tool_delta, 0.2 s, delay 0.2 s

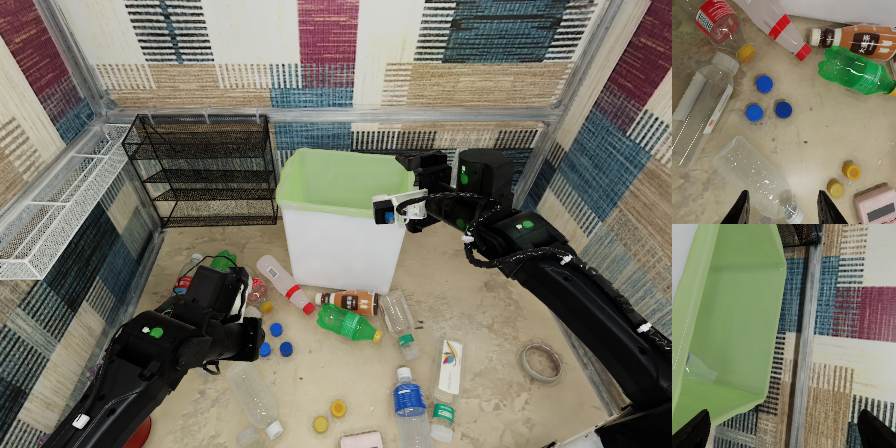R 133 404 514, -48 27 83, -10 -96 26, 92. L -148 593 296, 20 86 46, 98 -17 -11, 40. Camera 804, 1 71 70, 100 -1 0

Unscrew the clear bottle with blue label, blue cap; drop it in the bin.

R500504487499500500501 L496502501498500500501
